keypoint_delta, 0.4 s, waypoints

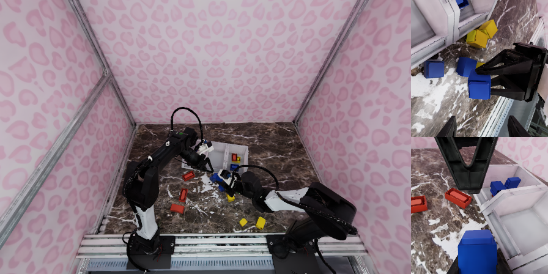R 62 793 382, -75 38 54, 52 -18 84, 31. L 2 737 403, 67 71 -24, 55 -68 -48, 51. Camera 889, -1 77 64, 100 1 0

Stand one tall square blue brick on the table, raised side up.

R496491502509480526476490474 L500500500502497498497503502
